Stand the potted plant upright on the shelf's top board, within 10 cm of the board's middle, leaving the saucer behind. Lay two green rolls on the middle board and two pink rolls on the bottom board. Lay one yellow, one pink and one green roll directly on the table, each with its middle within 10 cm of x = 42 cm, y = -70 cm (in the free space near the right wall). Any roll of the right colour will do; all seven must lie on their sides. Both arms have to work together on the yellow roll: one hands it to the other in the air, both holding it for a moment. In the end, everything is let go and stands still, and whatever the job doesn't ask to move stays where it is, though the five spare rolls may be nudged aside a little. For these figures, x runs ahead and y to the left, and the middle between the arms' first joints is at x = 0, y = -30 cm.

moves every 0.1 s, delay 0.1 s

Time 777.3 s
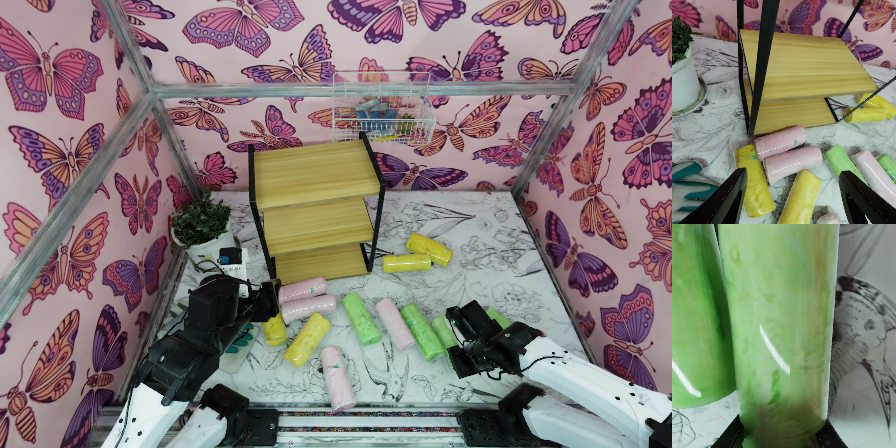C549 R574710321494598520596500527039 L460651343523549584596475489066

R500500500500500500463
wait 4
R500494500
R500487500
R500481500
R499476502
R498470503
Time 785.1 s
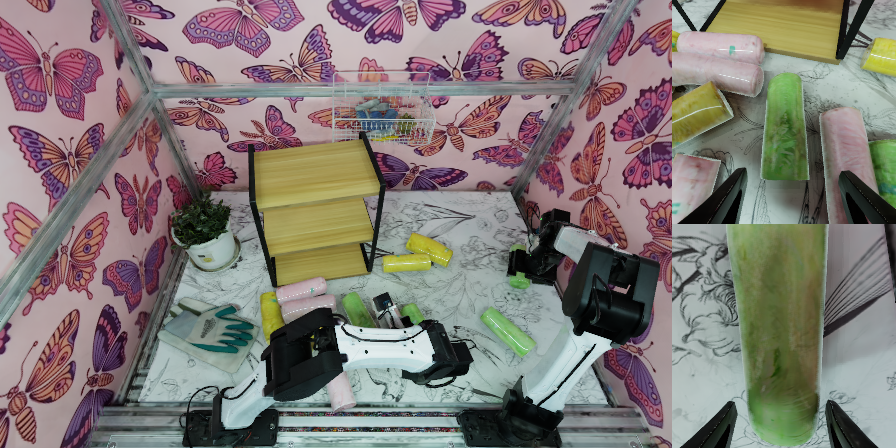C549 R631702378507598519594500466065 L523690335468565569591502541066

R477462494503490498500
R467471493503485498500
R456478493505480497500
R451484491505477497500
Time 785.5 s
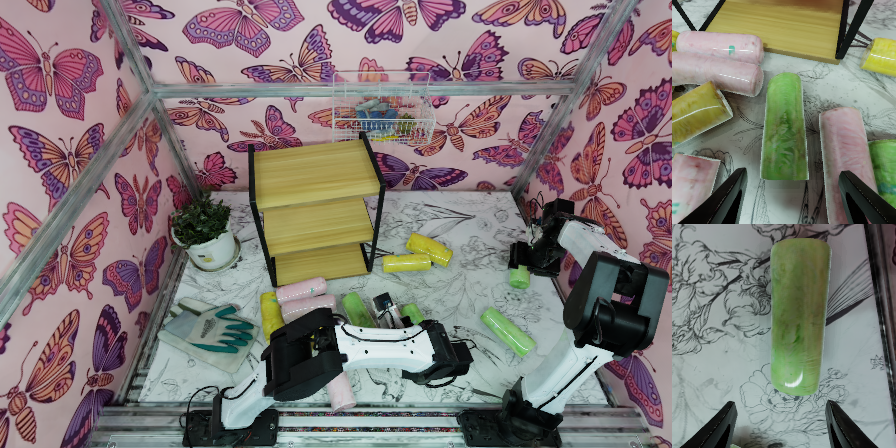C549 R625695377507597521596499473065 L523690335468565569591502541066

R463488494505481497500
R465488498506480497500
R463489500508479497500
R468489499507482497500
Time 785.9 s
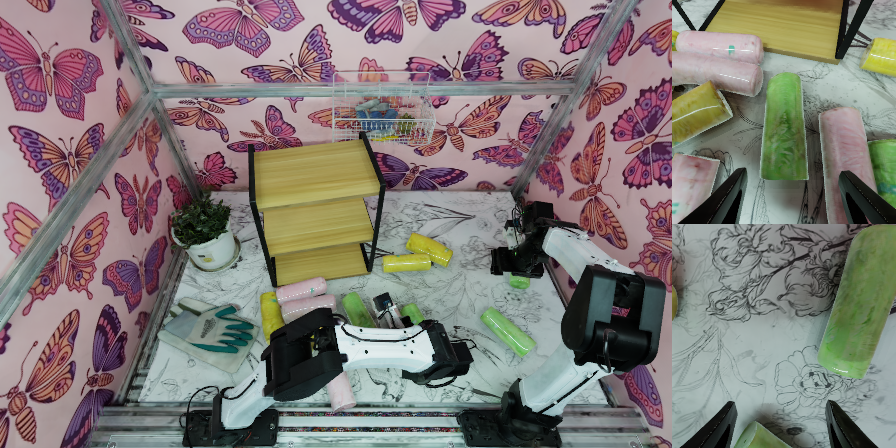C549 R612693374503597524600498492065 L523690335468565569591502541066

R463489499508480498500
R462488500509479498500
R468490500508482498500
R463490500508481499500
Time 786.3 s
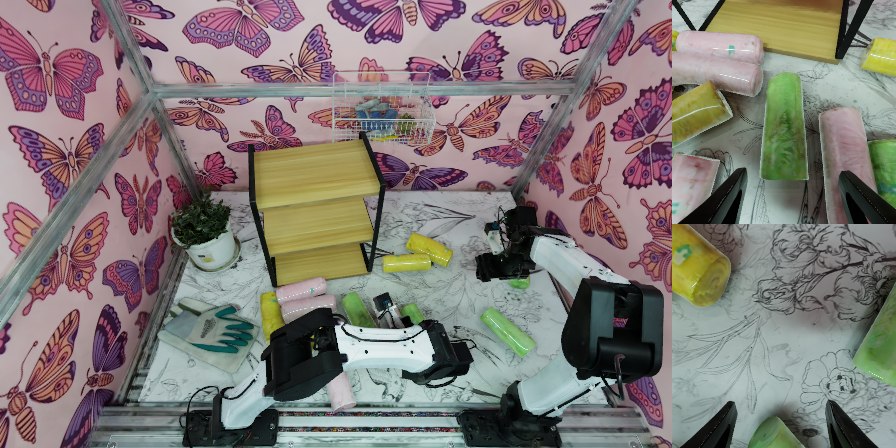C549 R599693372499596528599497513065 L523690335468565569591502541066

R462490500509480499500
R468491499508483499500
R463490499509480500500
R461489500510479500500
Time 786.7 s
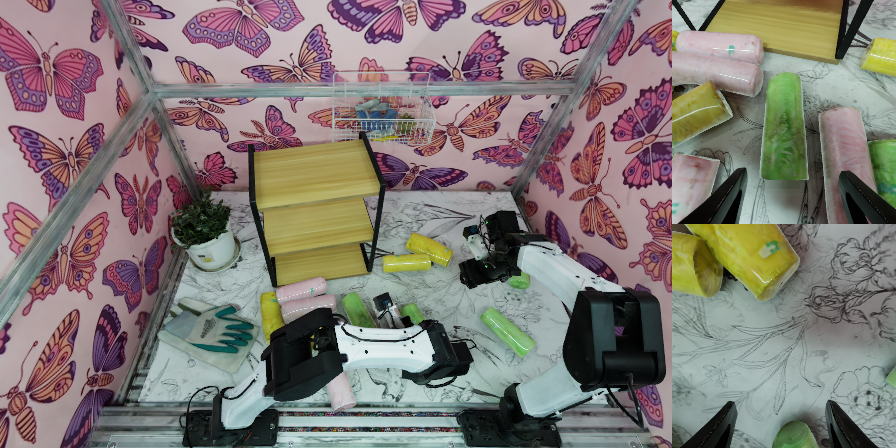C549 R589693371494595531595496530065 L523690335468565569591502541066

R466490500509482500500
R462489499509480501500
R460490499509480502500
R466490499508483501500
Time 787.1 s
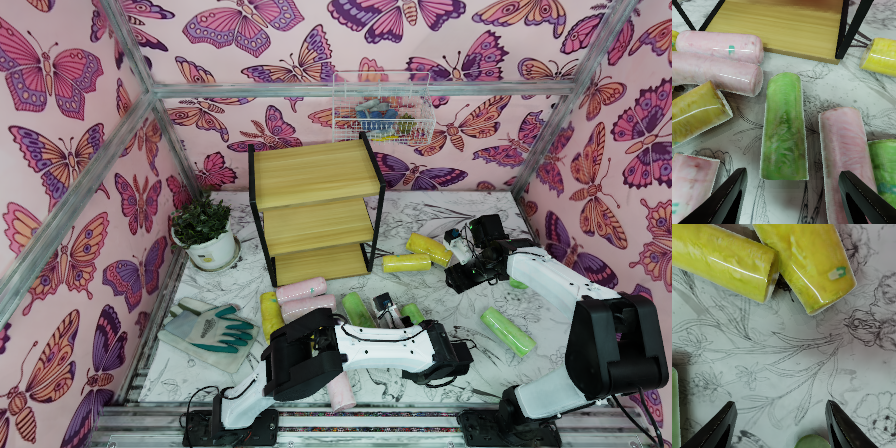C549 R578693369488593534589495546065 L523690335468565569591502541066

R461490498508481502500 L498508502
R460490498509479502500 L497516505
R466490499509482502500 L496517504
R466490498508482503500 L495525507
